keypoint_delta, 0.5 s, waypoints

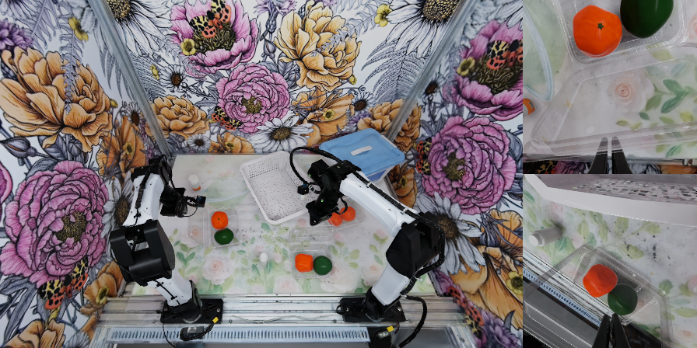R 186 718 368, -23 95 -19, 82 30 49, 4. L -289 731 422, 18 98 9, -6 10 -99, 5. Camera 891, 0 77 64, 100 0 0

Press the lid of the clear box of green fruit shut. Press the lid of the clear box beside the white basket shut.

R503505434503502503496499498 L567476510500499513499499504
